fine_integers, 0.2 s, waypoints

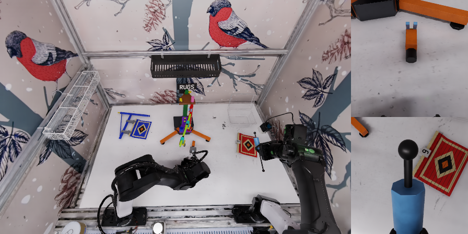R 231 -323 221, 57 14 -81, 22 -97 -1, 16. L 262 -24 57, 83 -16 -54, -19 -98 0, 34. Camera -126 65 876, 65 -1 -76, -2 -100 -1
23099,-32316,22140,-28972,-3218,-9305,1611,26186,-2416,5663,26713,-2554,14605,3447

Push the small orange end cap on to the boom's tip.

23444,-31812,23683,-28503,-3570,-10303,0,27433,-3081,5627,26365,-2734,14946,3566
